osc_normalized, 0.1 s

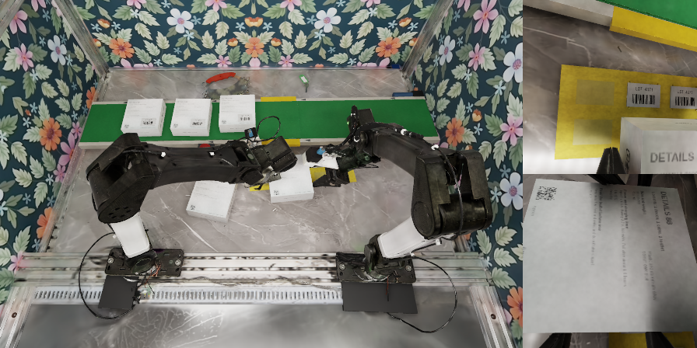R 236 -146 84, -3 71 -71, 99 11 7, 54. L 250 -6 76, 51 -11 -86, 17 -96 22, 0. Camera -180 -17 838, 48 2 -88, 3 -100 -1

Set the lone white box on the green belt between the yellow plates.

[0.126, -0.001, 0.007, 0.000, 0.002, -0.012, -0.19, 0.130, -0.006, 0.005, 0.001, -0.005, -0.016, 1.00]
